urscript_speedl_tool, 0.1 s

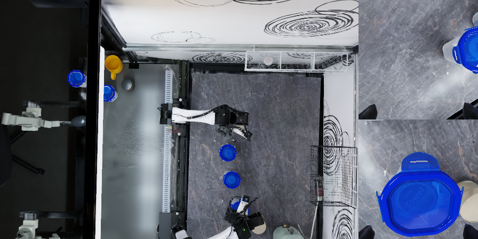R 273 1847 -437, 8 100 4, 96 -7 -29, 94. L 238 1783 0, 29 93 -22, -59 -1 -81, 94. Camera 2016, -1 100 2, 100 1 0

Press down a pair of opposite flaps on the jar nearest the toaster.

speedl(in_tool([0.003, 0.000, 0.026, 0.05, -0.05, 0.00]), a=5) # right
rq_move(0) # right
speedl(in_tool([0.000, 0.000, 0.000, 0.00, 0.00, 0.00]), a=5) # left
rq_move(0) # left
